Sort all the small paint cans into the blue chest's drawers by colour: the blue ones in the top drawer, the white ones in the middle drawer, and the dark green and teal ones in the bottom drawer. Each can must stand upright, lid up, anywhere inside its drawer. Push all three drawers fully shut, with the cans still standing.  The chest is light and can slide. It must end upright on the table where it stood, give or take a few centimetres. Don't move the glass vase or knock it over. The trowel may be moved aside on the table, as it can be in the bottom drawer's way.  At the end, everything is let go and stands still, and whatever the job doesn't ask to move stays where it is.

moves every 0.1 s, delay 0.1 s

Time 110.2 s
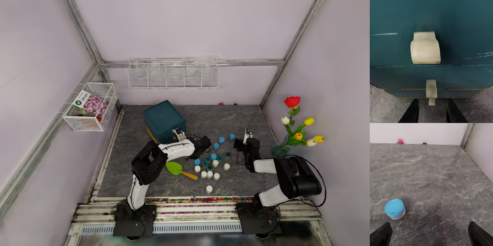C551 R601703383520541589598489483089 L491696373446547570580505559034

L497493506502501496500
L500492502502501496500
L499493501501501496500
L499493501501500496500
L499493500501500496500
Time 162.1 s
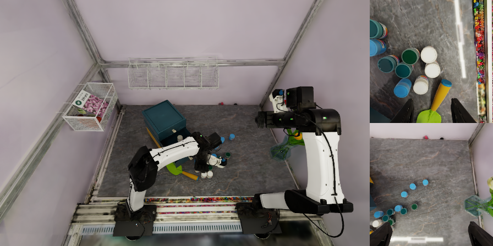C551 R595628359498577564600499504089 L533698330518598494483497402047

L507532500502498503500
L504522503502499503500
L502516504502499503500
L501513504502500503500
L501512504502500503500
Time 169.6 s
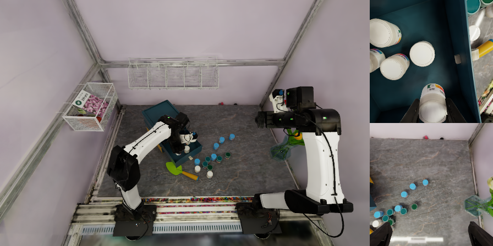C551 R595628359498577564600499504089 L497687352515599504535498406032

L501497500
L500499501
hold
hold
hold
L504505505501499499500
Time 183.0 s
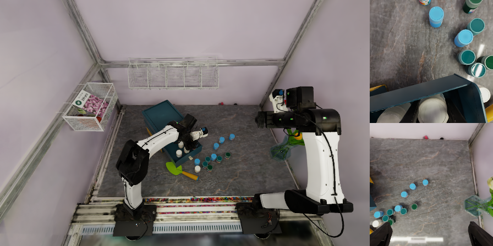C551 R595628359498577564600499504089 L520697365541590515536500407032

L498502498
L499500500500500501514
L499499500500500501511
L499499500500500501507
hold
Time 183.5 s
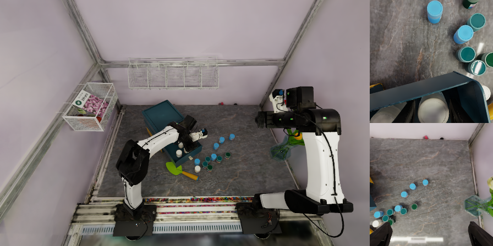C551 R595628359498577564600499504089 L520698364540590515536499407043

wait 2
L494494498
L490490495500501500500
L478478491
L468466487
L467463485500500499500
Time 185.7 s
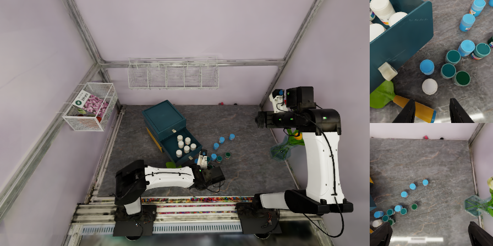C551 R595628359498577564600499504089 L526701334500572569600503496043

L493515516510474497500
L494512512507484501500
L491505508505491503500
L492499506504495503500
L492496505504497503500
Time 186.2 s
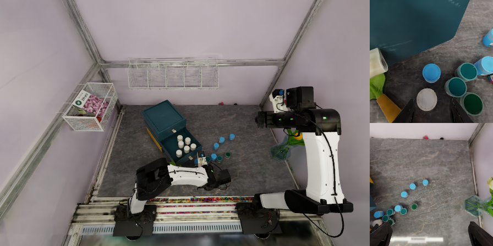C551 R595628359498577564600499504089 L527707337488569571599499517043

L493496504504498504500
L493496504504498504500
L494496504504499504500
L495498503503499504500
L496500502502500503500
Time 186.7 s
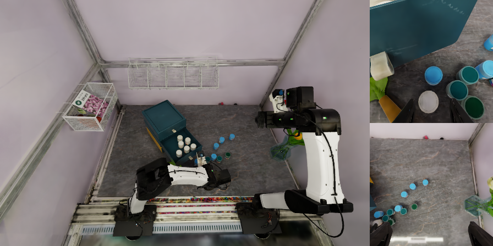C551 R595628359498577564600499504089 L526706338486568572598499519043

L497500501
L498500501
L499501500
hold
hold
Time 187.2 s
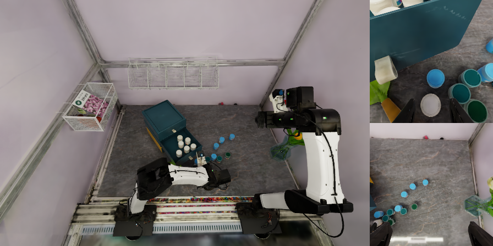C551 R595628359498577564600499504089 L525706339485566574598501520043

hold
L500506500
L501510501500500499500
L500514501
L498517501
L498514501499500500500
L499509501
L501504501
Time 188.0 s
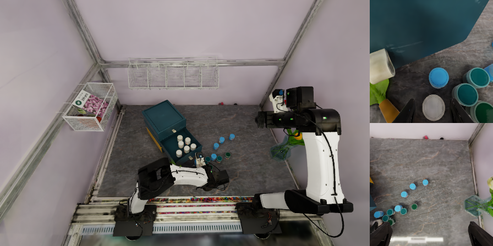C551 R595628359498577564600499504089 L524709339484566573598501520043

L501504499
L501504499
L501504499
L502508499
L504512500500501499500
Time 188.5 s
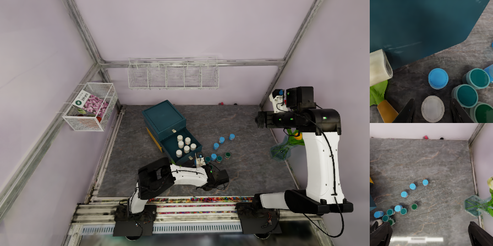C551 R595628359498577564600499504089 L524710339485566574598500520043

L503517500
L502519500
L502517500
L501515500
L501510500500500500500
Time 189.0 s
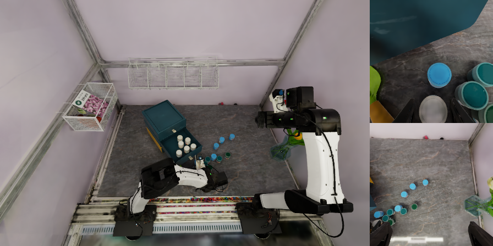C551 R595628359498577564600499504089 L524716339485566574598501519043

L500505500
L501502500
hold
hold
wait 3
L501500500500500499483
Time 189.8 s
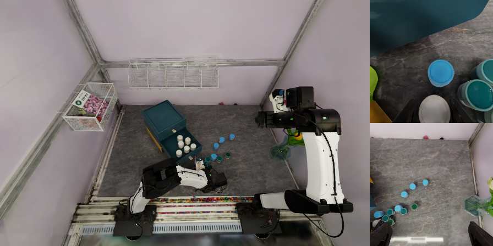C551 R595628359498577564600499504089 L524718339485566574598501519043

L501500500500500499483
L501499500500500500490
L500500500500500500494
L500500500500500500494
L500500500500500500494
L500493500500500500504
L501486500
L500477500500499499500
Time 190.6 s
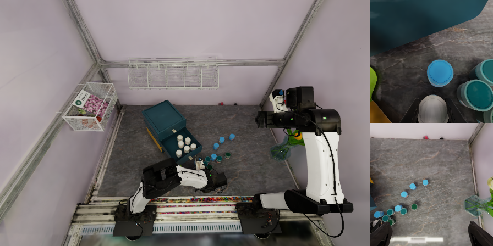C551 R595628359498577564600499504089 L524718339485566574598502519032

L501467500500498498500
L494455495501495498500
L486446489501492499500
L479431483501489500500
L474421477502488501500
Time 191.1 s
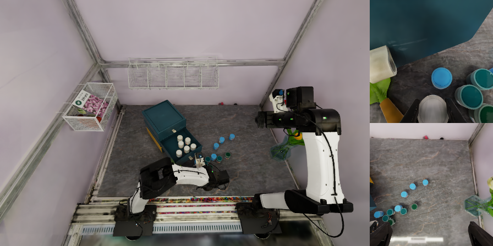C551 R595628359498577564600499504089 L522706338480566572597502526032

L470416479501487501500
L462415483499486503500
L454428500497483503500
L448441512494483502500
L439464530494478501500
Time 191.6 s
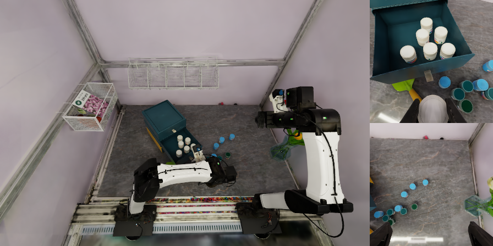C551 R595628359498577564600499504089 L518681335472566570592498539032

L436478543495475499500
L441498546498474498500
L449512544501475498500
L461520534502479500500
L470527527501483502500
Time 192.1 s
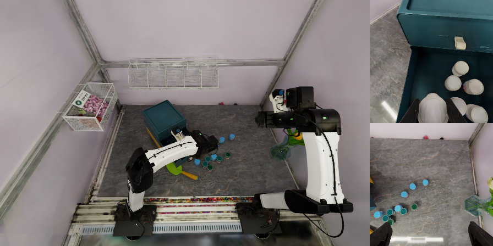C551 R595628359498577564600499504089 L494677354450568554573499568032

L480525517500489503500
L485519510500493503500
L491507503501497501500
L495501501
L496499500
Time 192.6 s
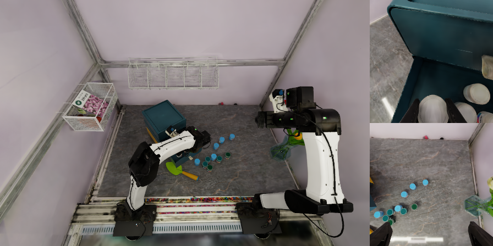C551 R595628359498577564600499504089 L488685359442567547563501577032

L496498499
L495498499
L495498499
L496497499
L497496499
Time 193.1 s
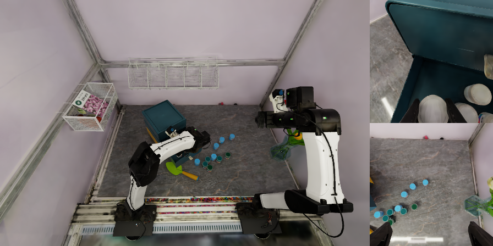C551 R595628359498577564600499504089 L487686359442567546563501578032

L498496499
L498497499
L498497499
L498497499
L499497499
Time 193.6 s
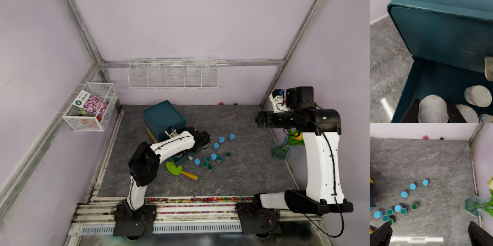C551 R595628359498577564600499504089 L487686360441566547563501578032

L499497499
L499497499
L500498499
L500498500
hold
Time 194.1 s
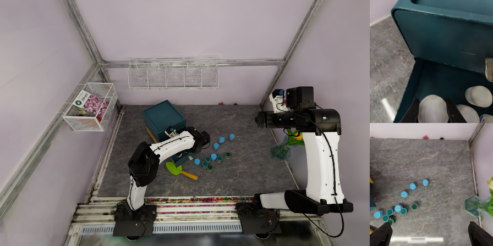C551 R595628359498577564600499504089 L487685359441566547563501578032

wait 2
L500505504
L499510508501500499500
L497517509
L497522510
L498523509
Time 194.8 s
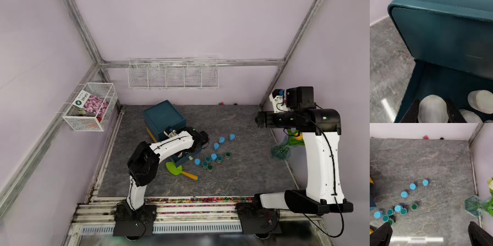C551 R595628359498577564600499504089 L485688360440566546562502578032

L499522509502501498500
L500519508
L500516507501501498500
L501510506
L502506505
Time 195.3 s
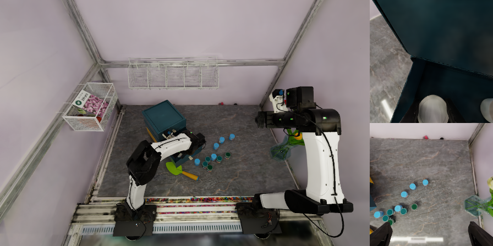C551 R595628359498577564600499504089 L482695361440566545562502579032

L503503504
L503502503
L503502503
L502501502
L501501501
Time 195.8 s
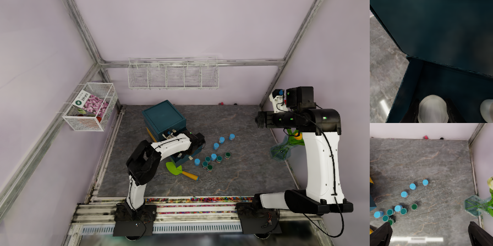C551 R595628359498577564600499504089 L482696362441566546562501578032

hold
L500500500500500501514
L500500500500500501513
L500500500500500501510
hold
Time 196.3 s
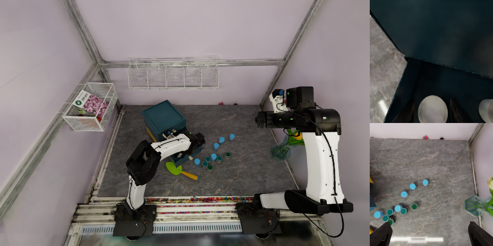C551 R595628359498577564600499504089 L483696362441566547563501578044

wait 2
L503495498500499499500
L506489497501498498500
L511472493
L515459489500499498500
L523454477495505500489
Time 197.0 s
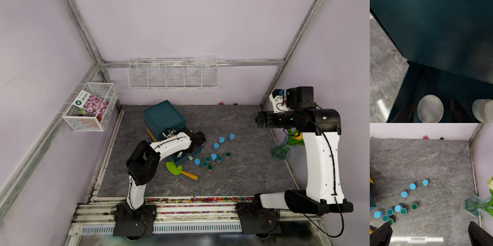C551 R595628359498577564600499504089 L484691363442566547562498579045

L527455466491511502489
L538470454488515499493
L547483447486518496500
L552503448488515494500
L553517451490511493500
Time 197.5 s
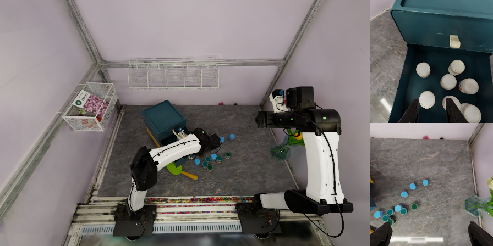C551 R595628359498577564600499504089 L503676349456571555577498564034

L545531462493505496500
L539543471495501499500
L526542481495499501500
L517535487496498501500
L509522492496498499500
